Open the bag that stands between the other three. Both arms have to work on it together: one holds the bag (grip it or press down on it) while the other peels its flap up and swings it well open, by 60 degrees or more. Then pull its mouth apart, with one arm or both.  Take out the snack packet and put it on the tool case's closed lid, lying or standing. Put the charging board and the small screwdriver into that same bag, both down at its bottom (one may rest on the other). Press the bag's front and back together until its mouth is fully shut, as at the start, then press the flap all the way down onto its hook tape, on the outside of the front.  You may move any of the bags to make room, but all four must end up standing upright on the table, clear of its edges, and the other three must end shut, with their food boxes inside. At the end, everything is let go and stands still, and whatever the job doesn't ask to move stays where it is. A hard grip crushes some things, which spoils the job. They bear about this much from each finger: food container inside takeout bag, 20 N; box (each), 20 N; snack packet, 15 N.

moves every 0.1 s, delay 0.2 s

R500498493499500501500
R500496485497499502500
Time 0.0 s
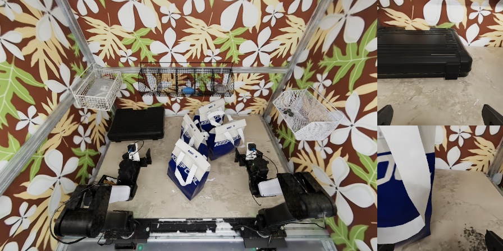C549 R587680365500521598600492502095 L437677362498518598600497503094

R500492472494499505500
R499490463492499507500
R498498460488498508500
R492498460478495506500
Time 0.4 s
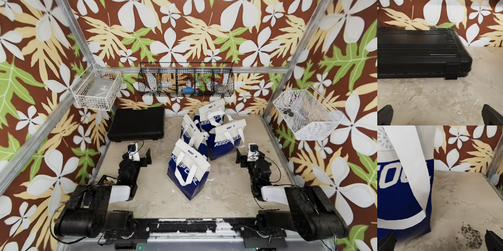C549 R587674360499519598600493502095 L437677362498518598600497503094

R487498461469492503500
R481485463464490501500
R477476463463488499500
R472478460461486498500
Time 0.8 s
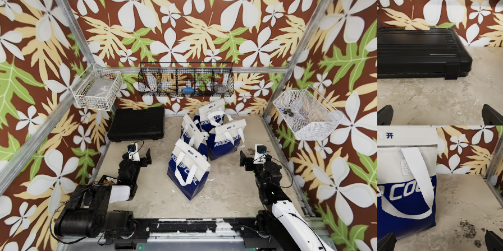C549 R586661351495524597600498506095 L437677362498518598600497503094

R473484458460486496500
R469487456462486495500
R466485455466486495500
R466490457473488495500
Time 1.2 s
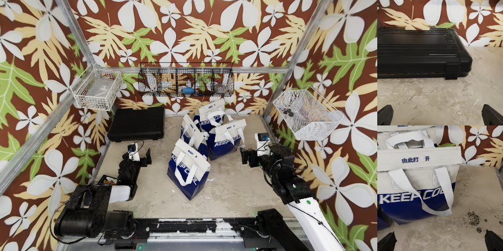C549 R577643344483548586598499520095 L437677362498518598600497503094

R471493461479492494500
R475496466483494494500
R476493471487496494500
R476489475490497495500
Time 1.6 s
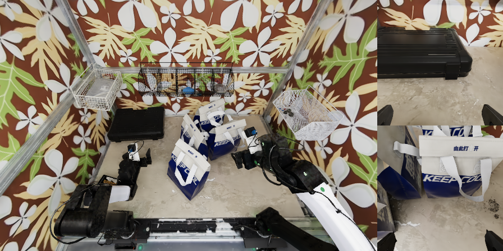C549 R561637334470567567592502539095 L437677362498518598600497503094

R475488477492497495500
R486491484494500496500
R485490487495500496500
R481490487494498496500
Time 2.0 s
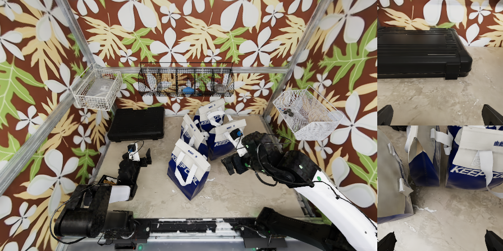C549 R549633327466575556587502549095 L437677362498518598600497503094

R470486484494495496500
R467489491494493496493
R467493497495492496493
R469496502496492496500
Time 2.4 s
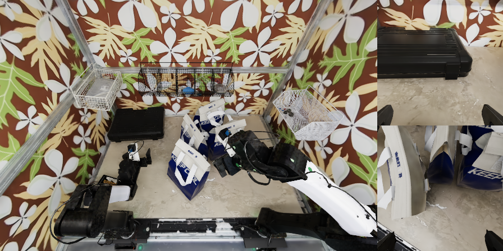C549 R538630323464579550583503555093 L437677362498518598600497503094

R478497499497493497500
R481498499498492498491
R484498500498492498491
R482497502498491499495
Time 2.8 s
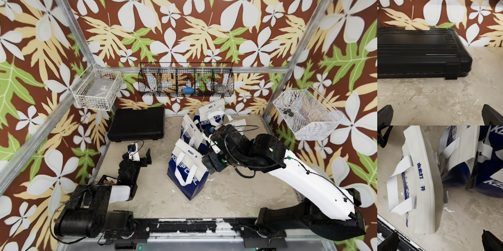C549 R528629325464582545580502560086 L437677362498518598600497503094

R483498503498492499500
R486499502498493499500
R489497502499494499500
R491496501499495500500
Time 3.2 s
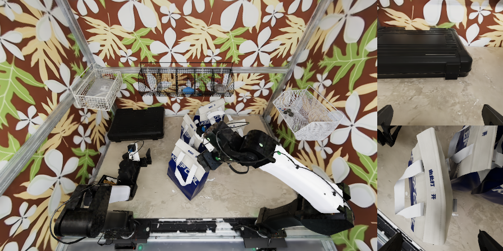C549 R522629326462583540575502566080 L437677362498518598600497503094

R492497502499495499500
R492498502499496499500
R492498502499496499500
R496499501499497499500
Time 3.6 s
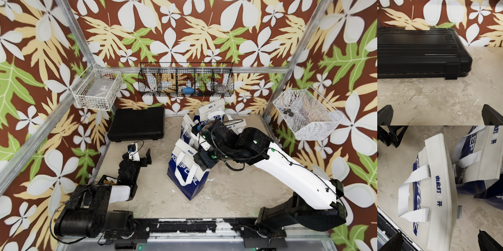C549 R519629327461584539573502569080 L437677362498518598600497503094

R499498500
R501497499
R501497499
R501497500
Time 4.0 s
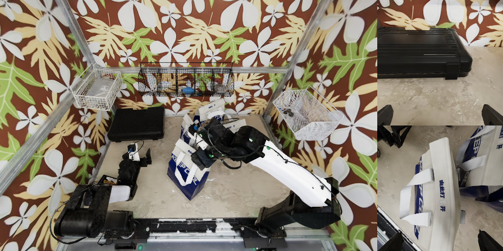C549 R517630328460584537571502570080 L437677362498518598600497503094

R501498500
R502499500
R502501499
hold
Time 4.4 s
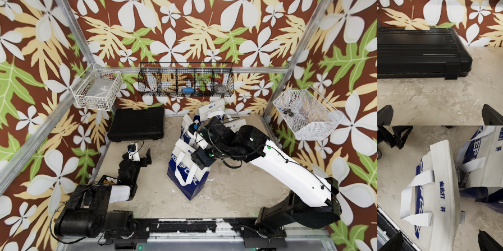C549 R517629328460584537571502571080 L437677362498518598600497503094

hold
hold
hold
R498502503
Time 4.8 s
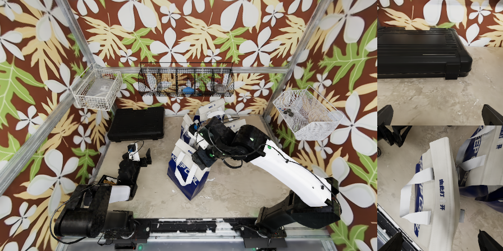C549 R517629328461584536570502571080 L437677362498518598600497503094

R496505505
R492514512498500498500
R487521518497500498500
R483528522497500497500
R482527522497499498500
R486520515
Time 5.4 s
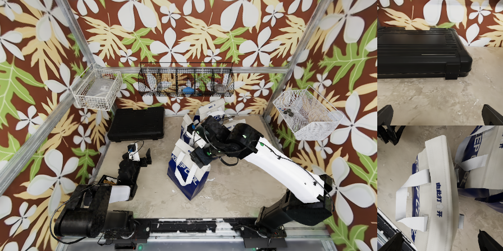C549 R516633331463587534571502570080 L437677362498518598600497503094

R490520511
R492519507
R492519506
R493515505
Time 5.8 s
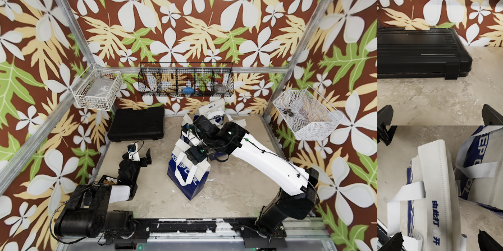C549 R512640336465588532571502570080 L437677362498518598600497503094

R493512505
R494511505
R495510504
R496510504
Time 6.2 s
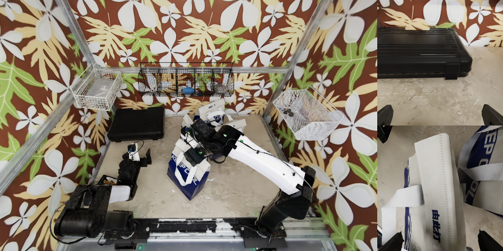C549 R511645337465588531571502571080 L437677362498518598600497503094

R497511503
R497511503
R497508502
R498506501
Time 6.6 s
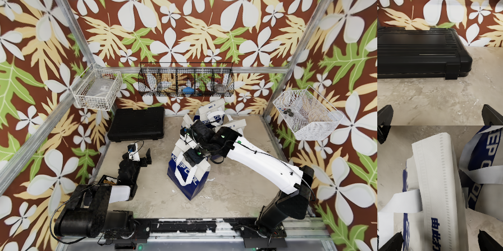C549 R510647338465588532571503571080 L437677362498518598600497503094

R498504501500500500495
R499504500500500500495
R500504500500500500492
R499504500500500500492
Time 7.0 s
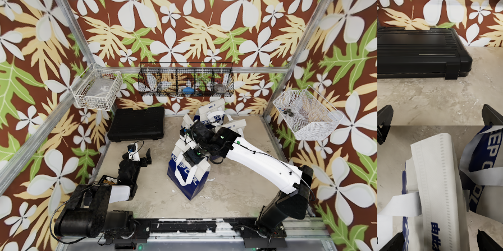C549 R510648339464588532570503571077 L437677362498518598600497503094

R500504500500500500492
R500503500500500500492
R500501500500500500492
R500500500500500500492
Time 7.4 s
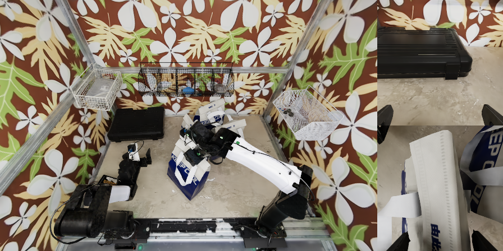C549 R510649339465588532570503571066 L437677362498518598600497503094

R500499500500500500492
R500499500500500500492
R500499499500500500492
R500499499500500500492
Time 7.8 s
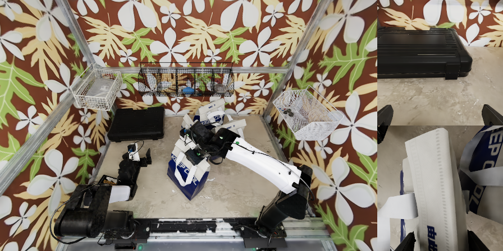C549 R510649339465588532571503571054 L437677362498518598600497503094

R500499499500500500492
R500499499500500500495
R500499499500500500495
R501499500500500500506
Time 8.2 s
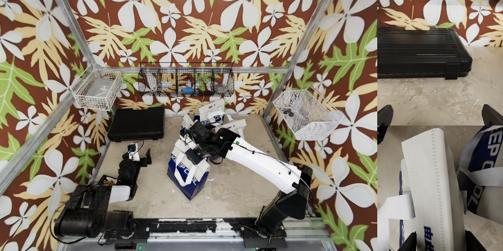C549 R510649339465588532571503571051 L437677362498518598600497503094

hold
hold
hold
R499497499
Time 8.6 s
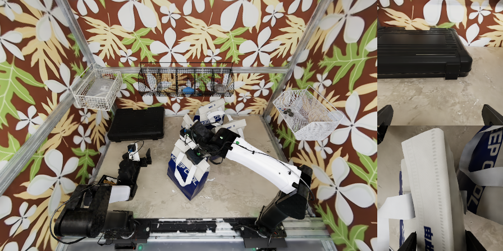C549 R510649339465588532571503571051 L437677362498518598600497503094

R499493498
R502487496
R505482493500498500506
R518484487500496499500
R529485481500493499506
R531487481500493500500
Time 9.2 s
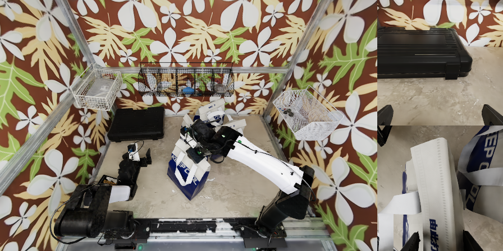C549 R510646338464588532570503571046 L437677362498518598600497503094

R535490477500493500506
R537496477500493500500
R537502475499493499506
R539502477499495499500
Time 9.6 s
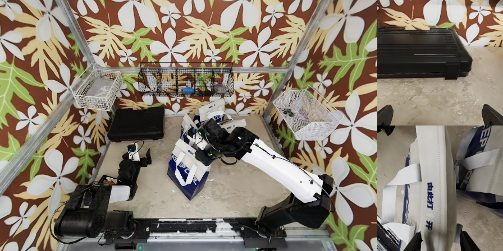C549 R519641333462587531566503575041 L437677362498518598600497503094

R540502479499496499506
R537504482499497499500
R540505488499503498506
R542506493498508498500
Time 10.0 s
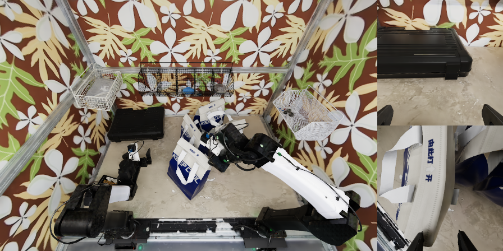C549 R532641327460587530564503577037 L437677362498518598600497503094

R538505496498511499506
R539505499498513499500
R541505500498514500506
R539506501498514500500
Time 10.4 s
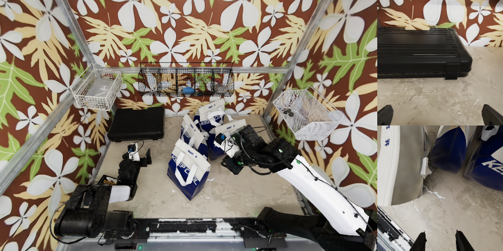C549 R545641325464587533571502571033 L437677362498518598600497503094

R540506501499514500506
R540505500499513500500
R536505501499512499506
R536505500498513499500
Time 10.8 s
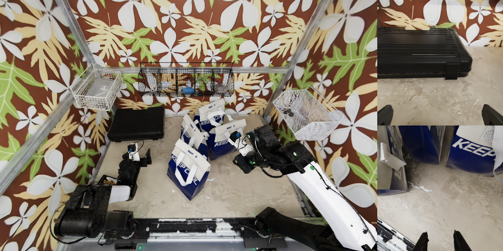C549 R559642327470587539582503557028 L437677362498518598600497503094

R536506500498514500506
R530506499498511500500
R530505498498512500506
R532505499499514500500
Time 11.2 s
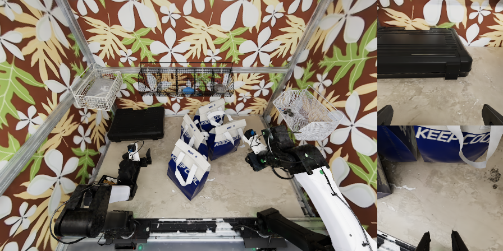C549 R572642328479587544592502540024 L437677362498518598600497503094

R536505499499518501506
R537505498499520501500
R534504498499520501506
R533504498499520501500
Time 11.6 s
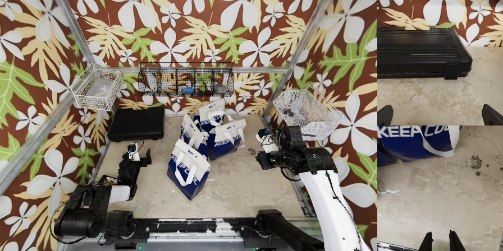C549 R584643328488587547598502522020 L437677362498518598600497503094

R533504499499521501506
R535504499499522501500
R536505500499523501506
R534505502499522500500
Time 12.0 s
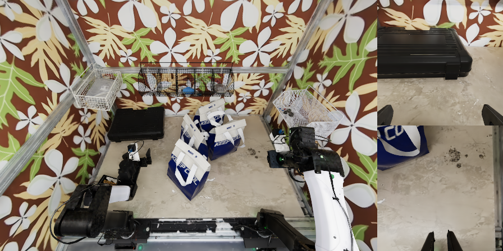C549 R595643328498587549600503500015 L437677362498518598600497503094

R526504503500517500506
R522503503500516500500
R521503503500515499506
R521504503500515499500
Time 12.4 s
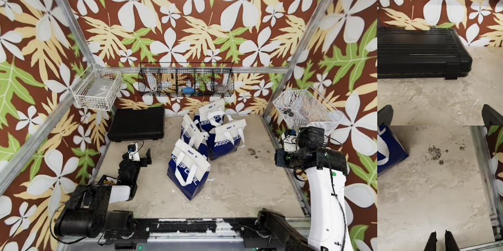C549 R604644327506588547598504481011 L437677362498518598600497503094

R518503503500513499506
R514505502501509499500
R511508502501506499506
R509510502500504499500
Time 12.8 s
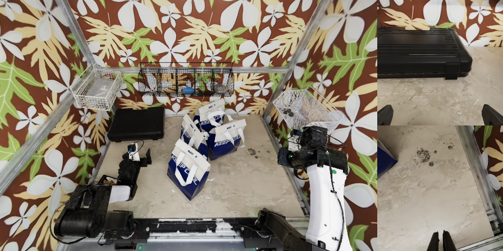C549 R608644327511588546595504469006 L437677362498518598600497503094

R507507501501503499506
R505505502502502499500
R504506501502502499506
R503505501
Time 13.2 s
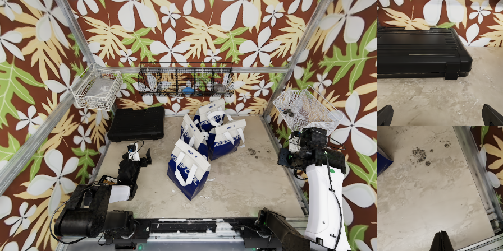C549 R610647327512588545594504467002 L437677362498518598600497503094

R503502501501502499506
R504500502501502499540
R504500501501502499540
R503500501501502499540
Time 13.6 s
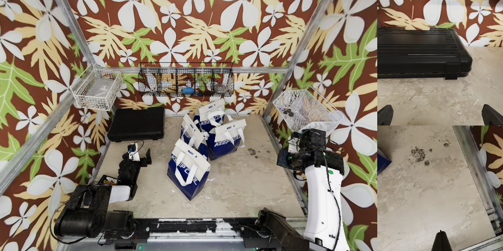C549 R610648327513588545594504466008 L437677362498518598600497503094

R503500501501502499537
R503500501501501499528
R502501501501501499510
hold
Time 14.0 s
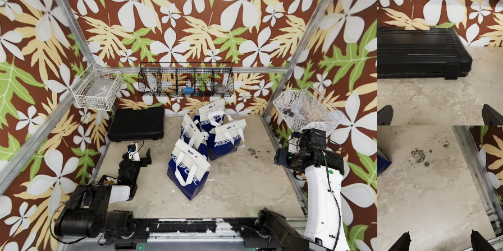C549 R611648327513588546594504466070 L437677362498518598600497503094

hold
hold
hold
hold
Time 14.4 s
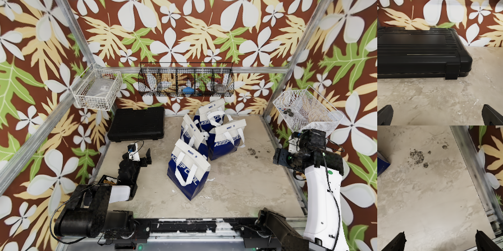C549 R611648328514588546594503465075 L437677362498518598600497503094

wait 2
R493498501500497500500
R487496502500494500500
R474491504500489500500
R464487506501484500500
R466485504501485500500
R466483504501485500500
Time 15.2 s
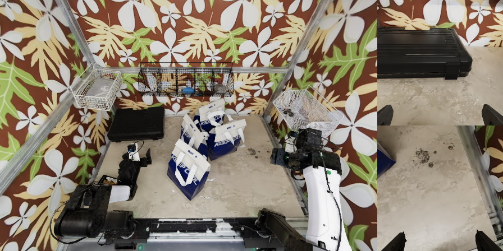C549 R606648329511588547596503473075 L437677362498518598600497503094

R464483503501485500500
R464484504500485500500
R463486504500484500500
R463488504499484500500
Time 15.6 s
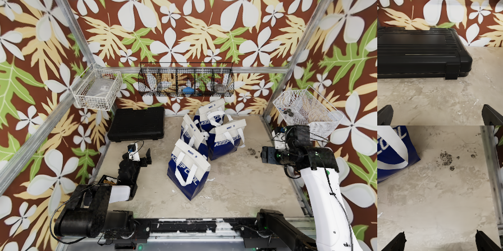C549 R594643332502586551600503492075 L437677362498518598600497503094

R464488502499485500500
R462488500499485500500
R461488498499486500500
R460489497499486499500
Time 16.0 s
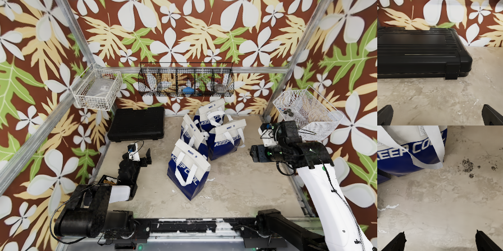C549 R581639334492586551599503511075 L437677362498518598600497503094

R460491494499487499500
R460492492498488499500
R460492491498489499500
R473493494498493499500
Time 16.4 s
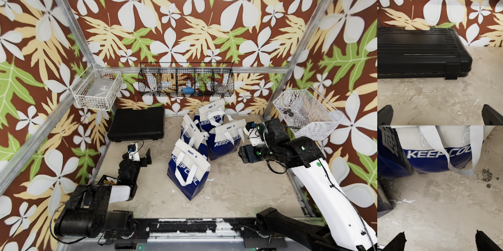C549 R567637333482586549596503529075 L437677362498518598600497503094

R473495493498493499500
R470495491499492498500
R460494488499489499500
R469495491499492499500
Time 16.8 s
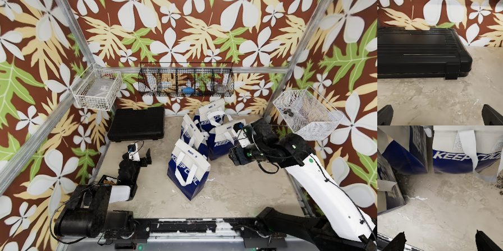C549 R556635331477586545592503540075 L437677362498518598600497503094

R470495492499493499500
R467494492499492498500
R460493490499489498500
R469495493499492498500
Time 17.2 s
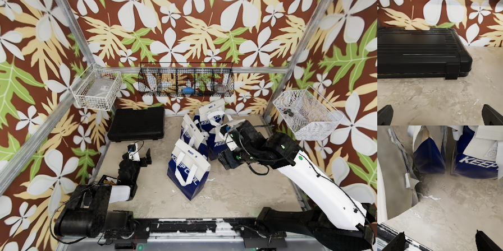C549 R544634327472587542586503551075 L437677362498518598600497503094

R470498499498492498500
R467498505498492498500
R461498507498490498500
R470500504498491498500
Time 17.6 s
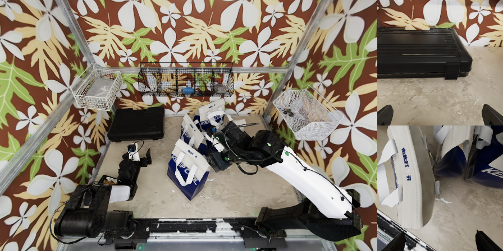C549 R532633326469587538581503559075 L437677362498518598600497503094

R476501505498491498511
R480499507499492499511
R479499509499492499506
R481502509498493498500
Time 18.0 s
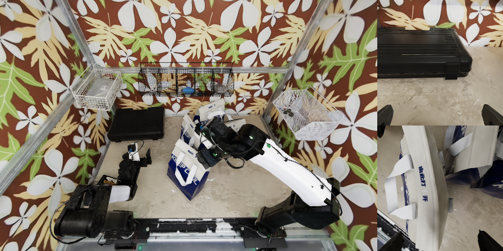C549 R523633329468588535577502563082 L437677362498518598600497503094

R484502508498494499500
R487502506498494499500
R490501504498495499500
R490501505498495499500
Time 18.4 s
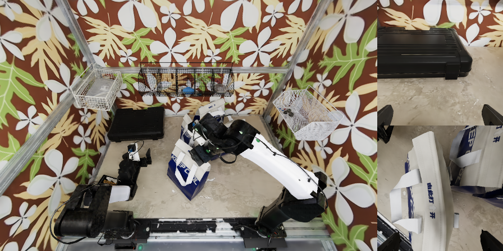C549 R518633332467588534574502567085 L437677362498518598600497503094

R491502505498496499500
R491503505498496498500
R493503503498496498500
R495502502498496498500
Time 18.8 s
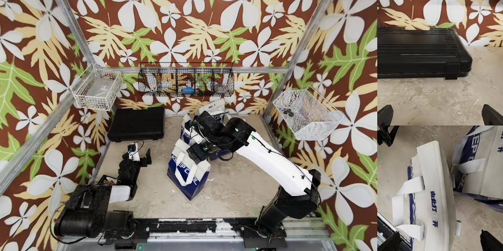C549 R515633334466588533573502569085 L437677362498518598600497503094

R498502499498497499500
R499502499498497499500
R499502499498497499500
R499502499498497499500
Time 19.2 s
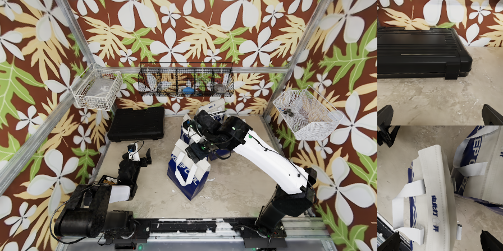C549 R514633335466589532572502569085 L437677362498518598600497503094

R499501499
R499501499
R499501500
hold
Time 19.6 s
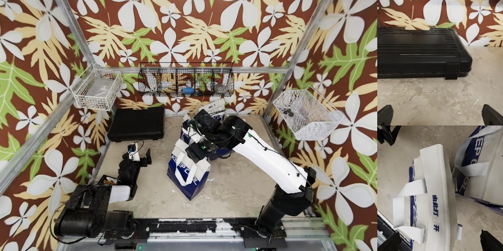C549 R514633335466589530571503571085 L437677362498518598600497503094

hold
hold
hold
hold
